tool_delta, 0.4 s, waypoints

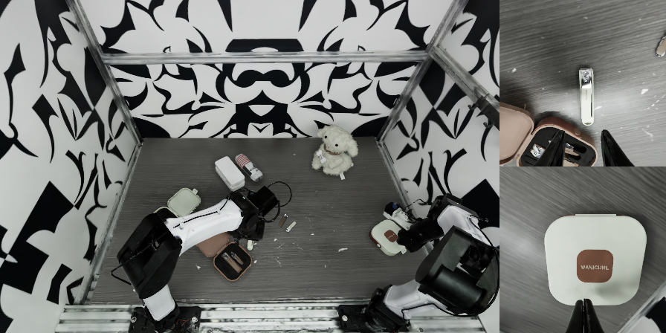R 510 822 343, -9 99 15, 85 0 53, 0. L 2 808 364, 5 98 20, 99 -1 -17, 32. Camera 885, 1 78 63, 100 -1 0

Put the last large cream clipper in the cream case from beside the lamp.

R500500500 L507504518502505495501
